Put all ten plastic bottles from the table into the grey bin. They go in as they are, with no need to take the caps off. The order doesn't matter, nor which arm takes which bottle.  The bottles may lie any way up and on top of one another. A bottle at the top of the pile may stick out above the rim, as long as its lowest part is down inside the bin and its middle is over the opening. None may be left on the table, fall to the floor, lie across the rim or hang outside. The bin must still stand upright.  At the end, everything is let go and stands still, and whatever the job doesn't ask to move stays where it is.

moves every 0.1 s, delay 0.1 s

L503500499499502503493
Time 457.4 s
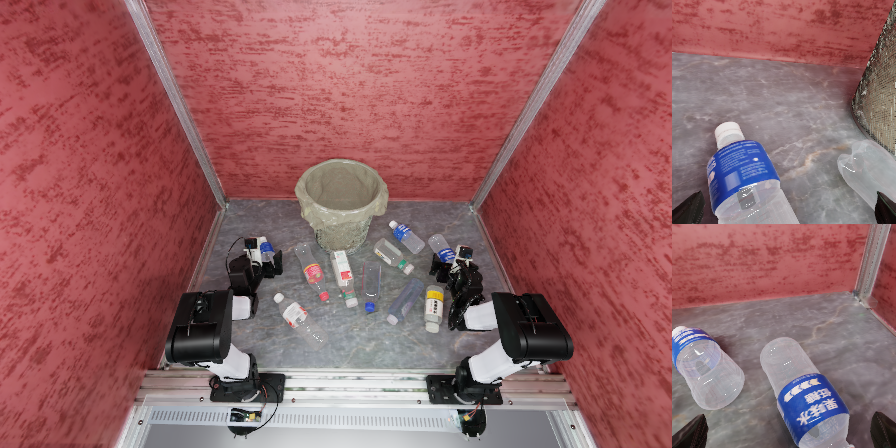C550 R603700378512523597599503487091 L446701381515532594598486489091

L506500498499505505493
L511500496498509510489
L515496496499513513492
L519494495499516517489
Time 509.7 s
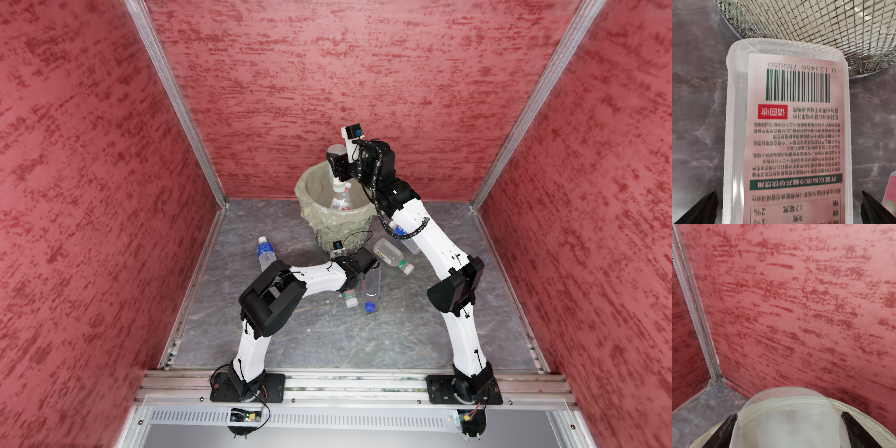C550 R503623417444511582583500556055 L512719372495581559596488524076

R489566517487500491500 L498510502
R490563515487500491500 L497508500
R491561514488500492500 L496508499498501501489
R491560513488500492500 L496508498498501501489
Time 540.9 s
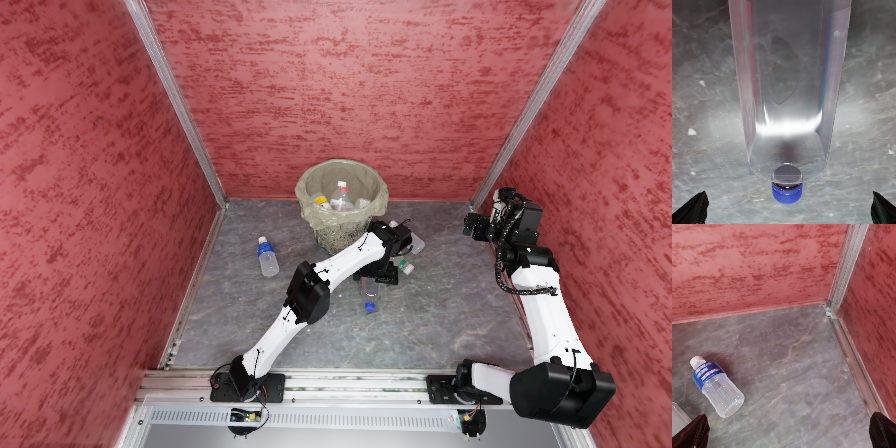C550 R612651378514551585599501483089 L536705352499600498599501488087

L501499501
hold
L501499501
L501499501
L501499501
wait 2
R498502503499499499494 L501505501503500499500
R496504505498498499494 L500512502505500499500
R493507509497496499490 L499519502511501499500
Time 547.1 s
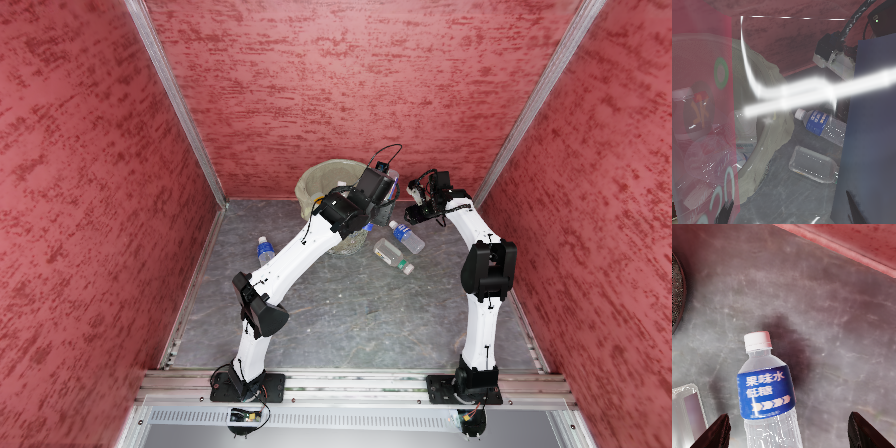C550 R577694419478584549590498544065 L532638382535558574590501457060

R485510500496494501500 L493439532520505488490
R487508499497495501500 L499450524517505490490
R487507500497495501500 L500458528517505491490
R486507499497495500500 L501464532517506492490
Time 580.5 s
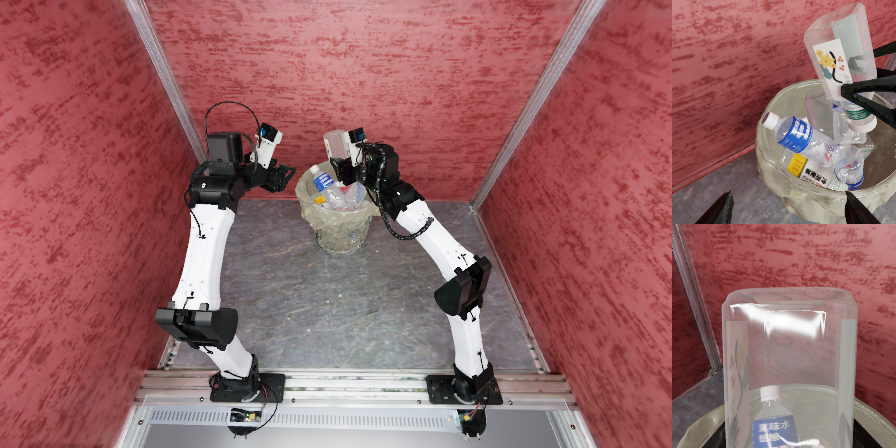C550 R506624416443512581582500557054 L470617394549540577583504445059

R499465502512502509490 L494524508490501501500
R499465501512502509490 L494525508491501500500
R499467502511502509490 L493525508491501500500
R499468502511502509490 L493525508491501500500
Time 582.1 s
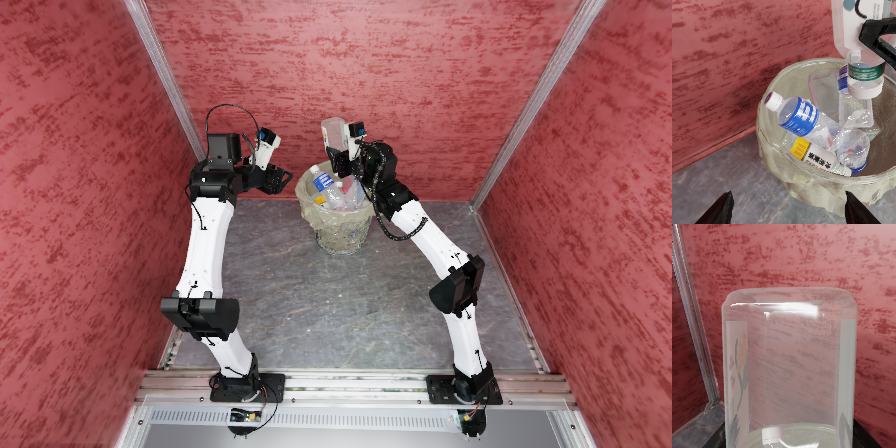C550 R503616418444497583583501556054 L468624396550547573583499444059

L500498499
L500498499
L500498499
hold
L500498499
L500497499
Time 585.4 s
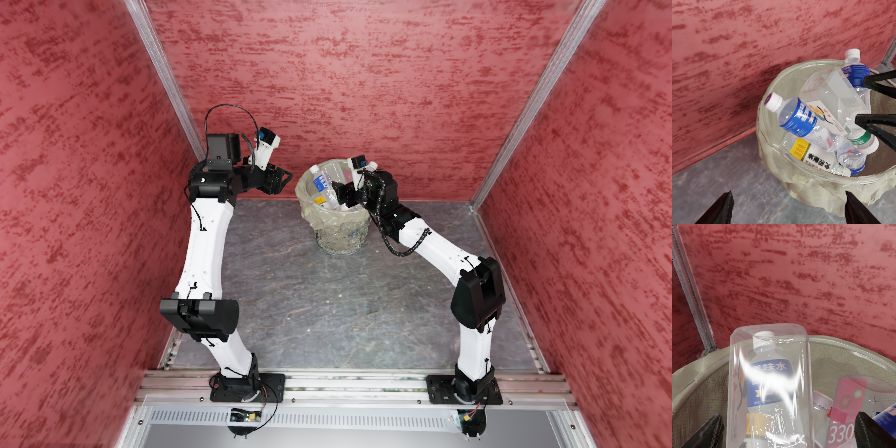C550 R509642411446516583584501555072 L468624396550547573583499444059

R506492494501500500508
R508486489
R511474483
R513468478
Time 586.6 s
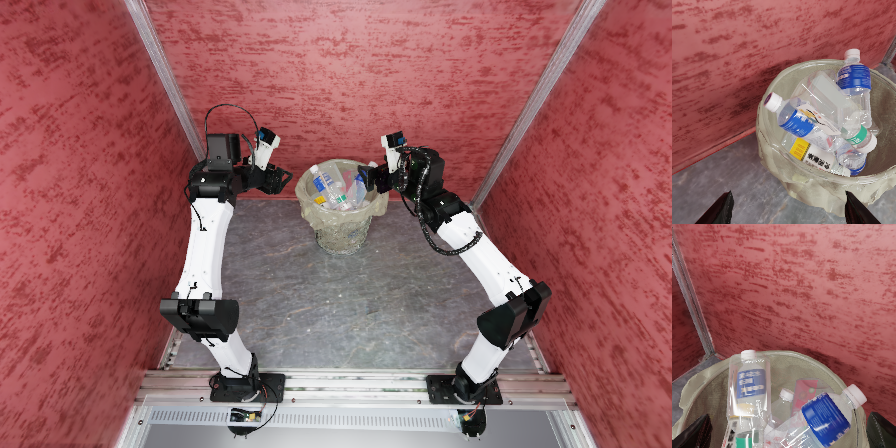C550 R530619402447518583584500554086 L468624396550547573583499444059

R532516494485493490500
R529519495485493490500
R523525497485493491500
R518528499486493491500
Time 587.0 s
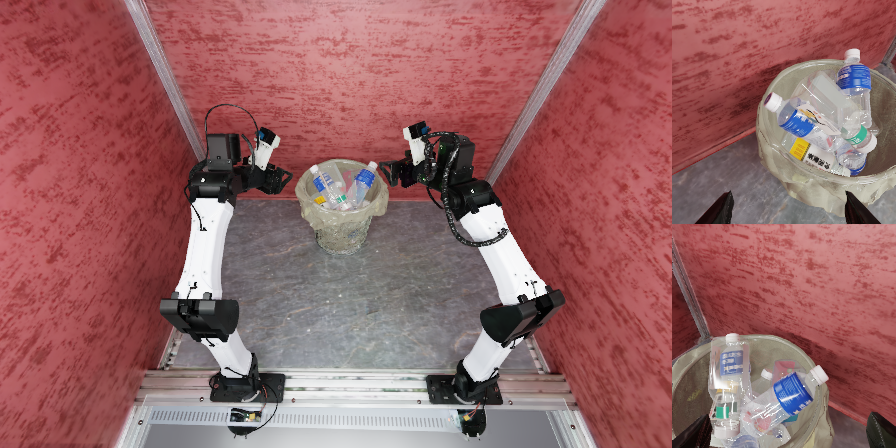C550 R544615401447527580583499555086 L468624396550547573583499444059

R513533502486494492500
R511534504486494493500
R509531504487495494500
R509527503489495495500
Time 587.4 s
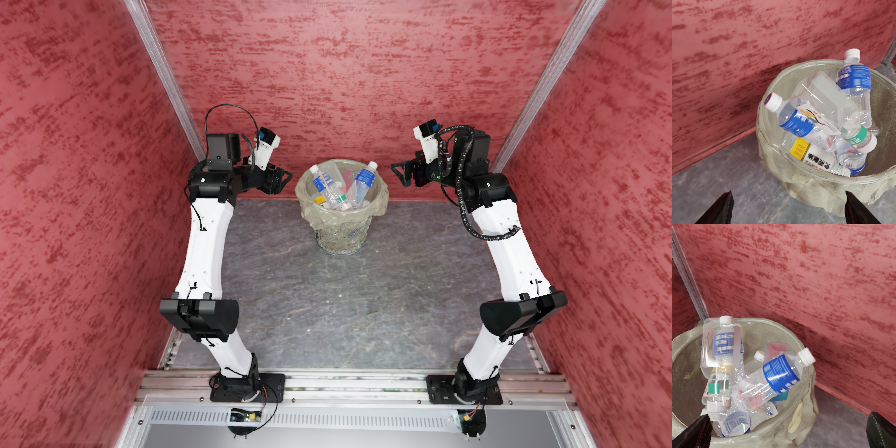C550 R551616400446534577582498558086 L468624396550547573583499444059

R507525502490496496500
R506525503490496496500
R506524504490496496500
R505524504491496496500
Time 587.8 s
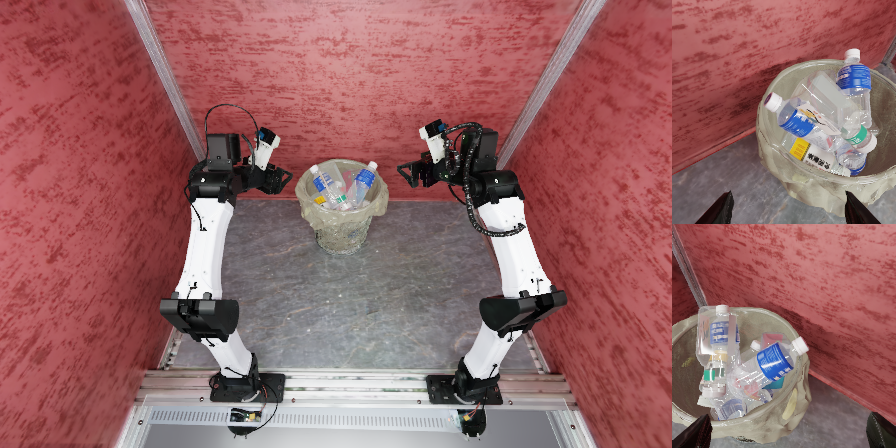C550 R555617400446537575581499559086 L468624396550547573583499444059

R503525504491497497500
R502525503491497497500
R503523504491497498500
R502522504492497498500
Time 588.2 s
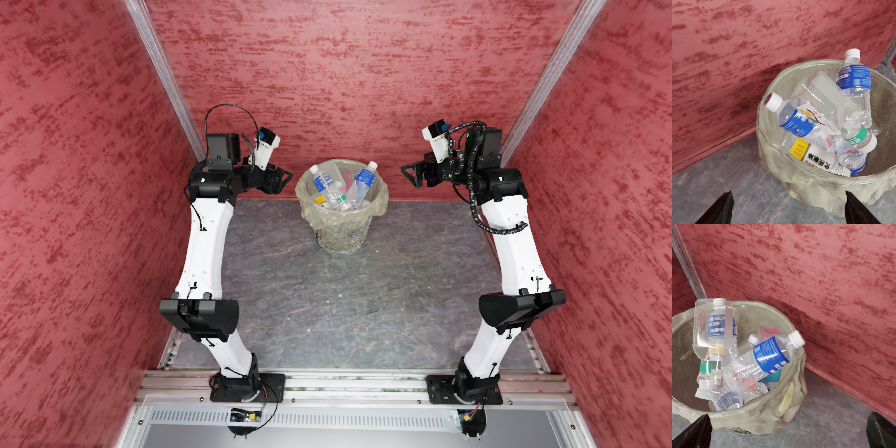C550 R557618400446540574580498560086 L468624396550547573583499444059

R502522505492497498500
R501523504492497498500
R500522504492497498500
R499522505492498498500
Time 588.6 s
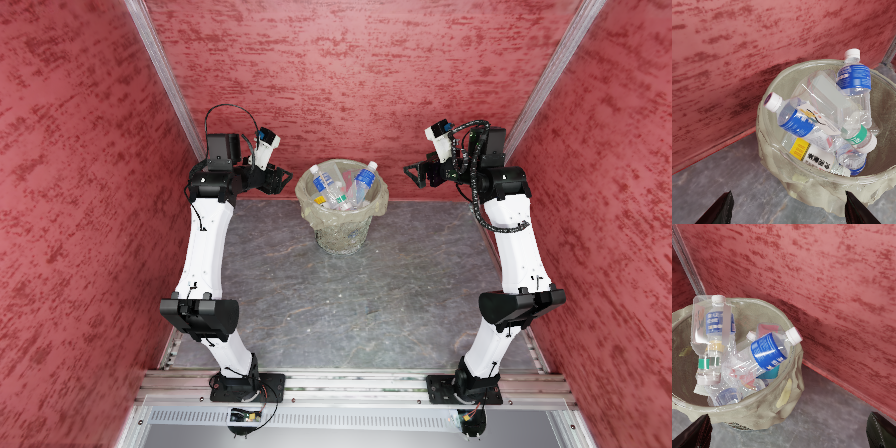C550 R559618400446541573580498560086 L467624396550547573583499444059

R497521505493498498500
R497521505493498498500
R497521505493498499500
R497521505493498499500
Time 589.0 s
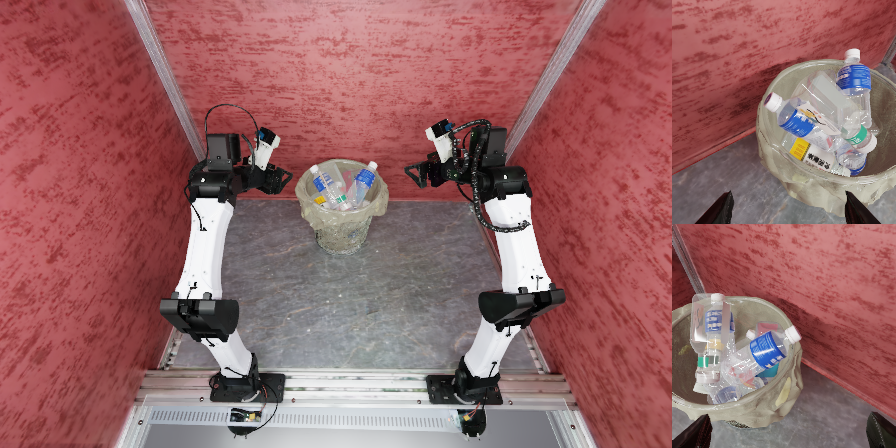C550 R559618400446542573580498560086 L467624396550547573583499444059

R497519504493498499500
R498513502495498499500
R499504499
R500498497
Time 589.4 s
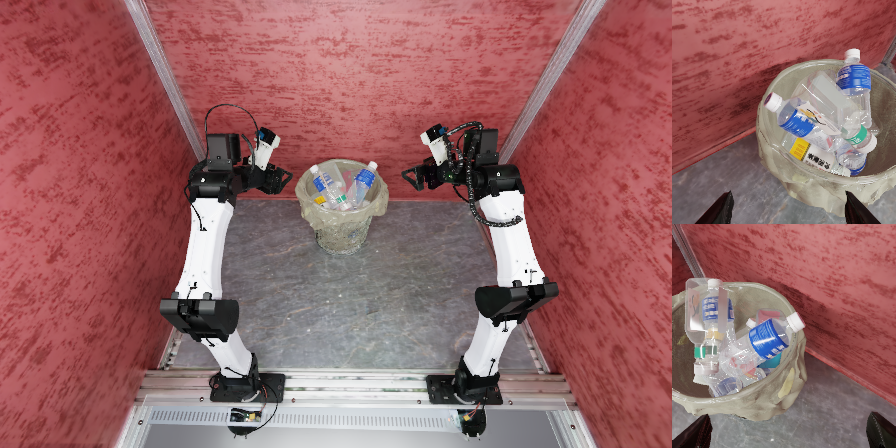C550 R559624402445547569579502562086 L467624396550547573583499444059

R500496498
R500497500
R501498500
hold
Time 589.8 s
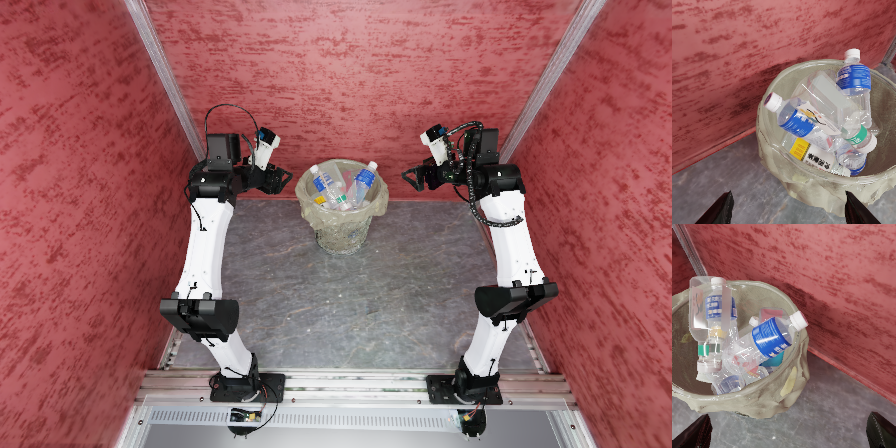C550 R559623401445547568578502562086 L467624396550547573583499444059

hold
hold
hold
hold
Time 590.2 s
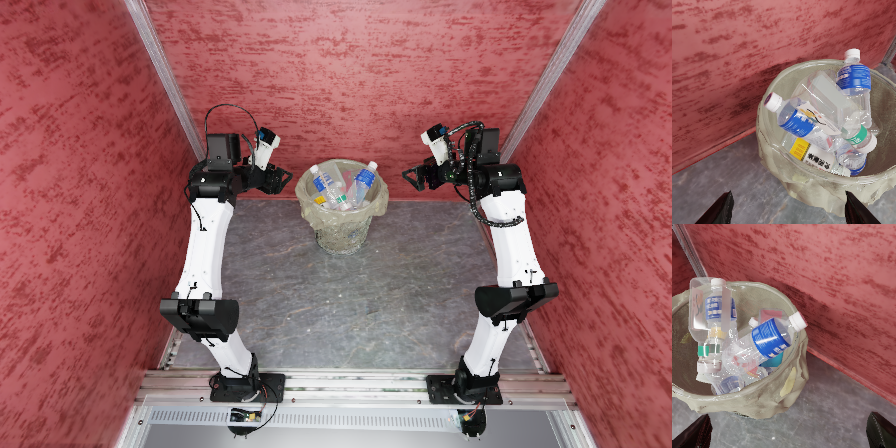C550 R559623401445547569578502562086 L467624396550547573583499444059

hold
hold
hold
hold
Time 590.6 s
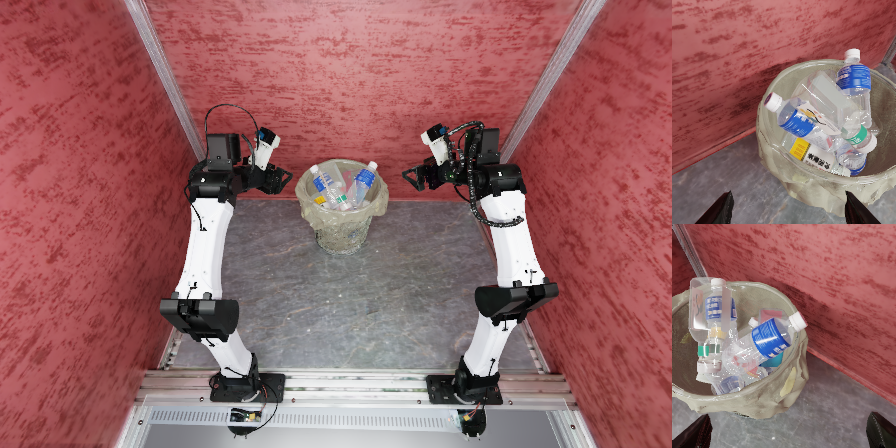C550 R559623401445547569578502562086 L467624396550547573583499444059

hold
hold
hold
hold
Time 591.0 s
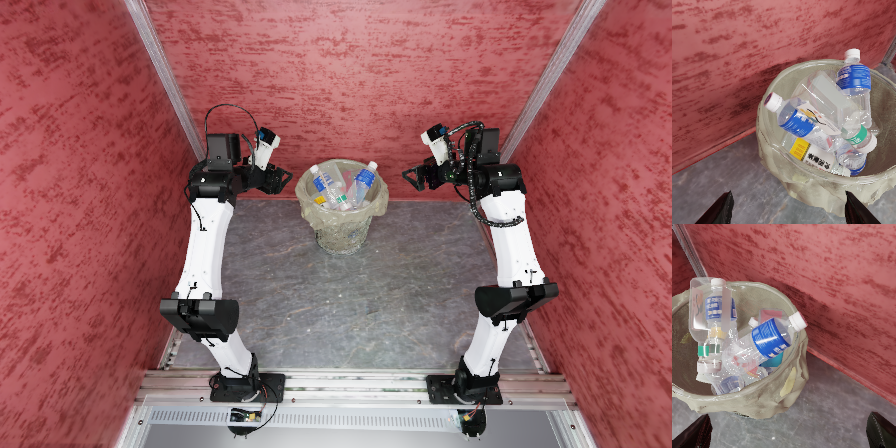C550 R559623401445547569578502562086 L467624396550547573583499444059

done
